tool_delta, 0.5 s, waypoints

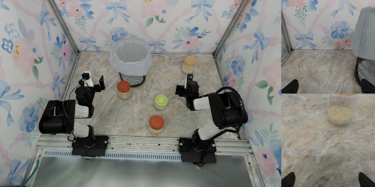R 296 824 552, 9 54 83, 100 -3 -9, 94. L -290 716 555, 6 3 100, 100 -2 -6, 94. Camera 884, -1 85 52, 100 1 0

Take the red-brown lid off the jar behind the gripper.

R534324423495480508500 L634434421480535528500
